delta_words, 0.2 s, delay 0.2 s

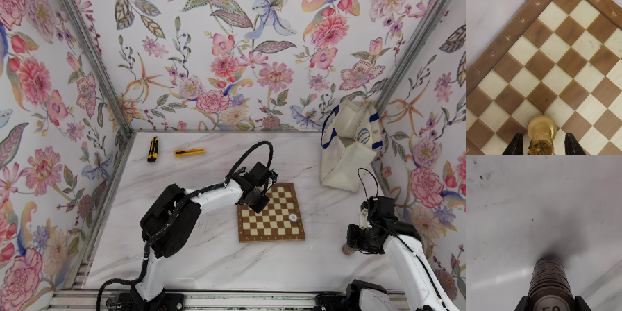R 406 810 303, 9 96 27, 96 -1 -28, 38. L 97 827 459, 33 89 30, 69 -2 -73, 36. Camera 888, 0 77 64, 100 0 0

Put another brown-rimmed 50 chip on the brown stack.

R right 0 tipaway 0 open 12 L right 0 close 27
